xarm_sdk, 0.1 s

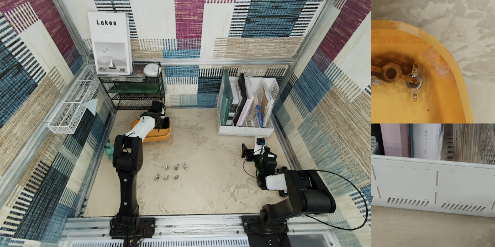R 368 -316 98, 97 -2 -26, -1 -100 4, 89. L 534 182 82, 48 -21 -85, -10 -98 18, 18. Camera -104 64 904, 62 -1 -79, -2 -100 0
right.set_servo_cartesian([368.0, -316.0, 97.9, 171.6, -74.9, 7.8])
right.set_gripper_position(850)
left.set_servo_cartesian([533.9, 182.0, 82.3, 167.9, -29.4, -0.1])
left.set_gripper_position(174)

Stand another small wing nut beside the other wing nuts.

right.set_servo_cartesian([368.1, -316.1, 98.1, 171.7, -74.9, 7.7])
left.set_servo_cartesian([542.7, 184.9, 68.2, 168.3, -28.9, 0.6])
left.set_gripper_position(172)
